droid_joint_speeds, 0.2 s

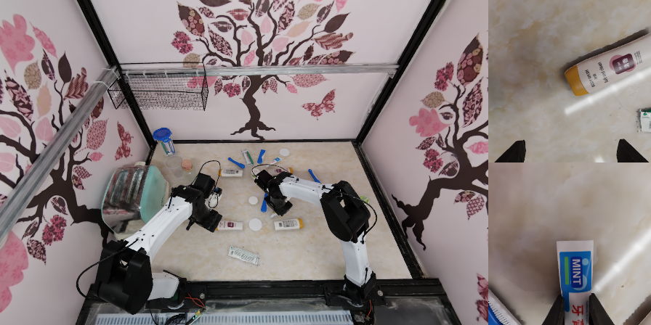R joints 39 120 85 -55 12 90, 323 -83 14, 14 -16 -98, -77 -64 -1, 19. L joints -21 78 56 -59 2 7, 233 209 99, 15 -8 -99, -48 -88 0, 73. Camera -127 63 881, 64 0 -77, -1 -100 -1

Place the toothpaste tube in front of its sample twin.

[0.00, 0.00, 0.00, 0.00, 0.00, 0.00, 0.97, 0.00, 0.00, 0.00, 0.00, 0.00, 0.00, 0.20]
